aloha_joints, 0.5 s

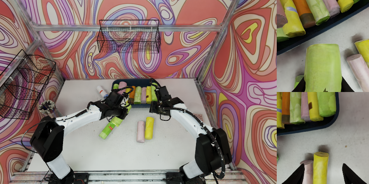R joints 22 87 66 -40 2 30, 353 -173 141, 46 15 -87, -10 -97 -22, 65. L joints -39 101 72 -27 -2 -9, 354 29 113, 45 -33 -83, -50 -87 7, 40. Camera -119 -61 885, 63 0 -77, -1 -100 0
[-0.683, 1.758, 1.262, -0.478, -0.034, -0.153, 0.44, 0.381, 1.523, 1.159, -0.692, 0.038, 0.516, 0.71]

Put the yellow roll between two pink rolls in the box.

[-0.532, 2.187, 1.891, -0.547, -0.111, -0.529, 0.00, 0.647, 1.189, 0.716, -0.512, 0.237, 0.815, 0.71]
